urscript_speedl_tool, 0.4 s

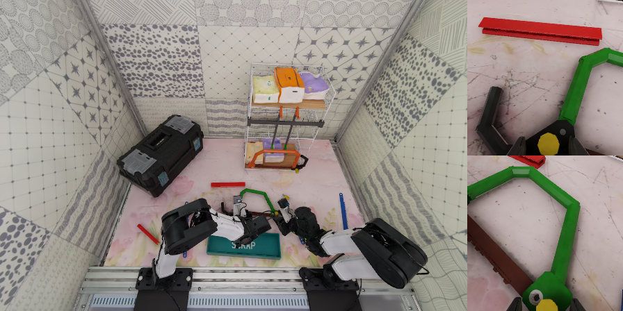R 204 864 362, -48 58 66, 81 1 58, 39. L 23 864 379, -16 58 80, 98 1 20, 36. Camera 894, 1 78 63, 100 -1 0

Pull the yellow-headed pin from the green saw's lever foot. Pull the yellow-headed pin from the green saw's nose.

speedl(in_tool([0.001, 0.000, 0.000, 0.00, 0.00, 0.00]), a=5) # right
rq_move(145) # right
speedl(in_tool([-0.001, 0.000, -0.001, 0.00, 0.00, 0.00]), a=5) # left
rq_move(155) # left
